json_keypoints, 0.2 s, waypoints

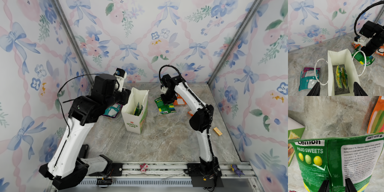R 402 -91 147, 4 9 -99, 29 -95 -8, 24. L 283 169 428, 79 -32 -53, -37 -93 0, 54. Camera -116 78 887, 62 -1 -78, 0 -100 1
{"right": {"points": [396.9, -102.3, 266.3, 395.8, -70.2, 148.6, 408.6, -112.1, 145.3]}, "left": {"points": [188.6, 207.0, 491.6, 269.3, 134.8, 428.1, 296.9, 203.5, 428.2]}}

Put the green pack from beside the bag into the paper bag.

{"right": {"points": [351.2, -132.0, 365.5, 380.6, -71.3, 264.0, 383.8, -111.0, 250.0]}, "left": {"points": [153.2, 221.1, 521.9, 248.5, 141.1, 498.0, 277.6, 217.3, 498.2]}}
